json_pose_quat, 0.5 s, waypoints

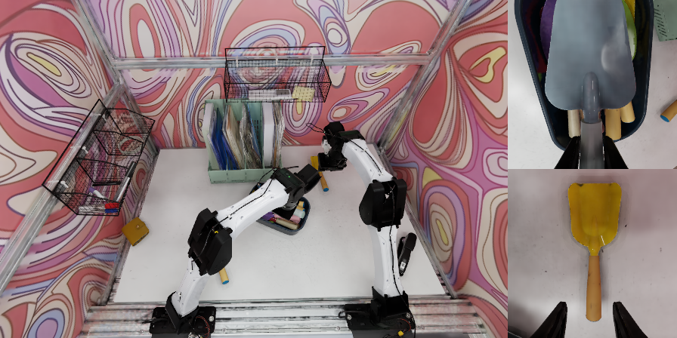R 524 -230 95, 27 2 -96, 3 -100 -1, 43. L 317 -33 138, 30 -3 -95, 81 -51 28, 21. Camera -102 69 872, 63 1 -78, -1 -100 -2
{"right": {"position": [0.524, -0.230, 0.095], "rotation": [0.006, -0.990, -0.015, -0.137], "gripper": 0.043}, "left": {"position": [0.317, -0.033, 0.138], "rotation": [0.089, 0.860, 0.487, 0.127], "gripper": 0.021}}

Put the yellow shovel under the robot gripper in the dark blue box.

{"right": {"position": [0.516, -0.233, 0.083], "rotation": [-0.005, -0.993, -0.015, -0.113], "gripper": 0.044}, "left": {"position": [0.317, -0.031, 0.134], "rotation": [0.076, 0.858, 0.492, 0.127], "gripper": 0.004}}
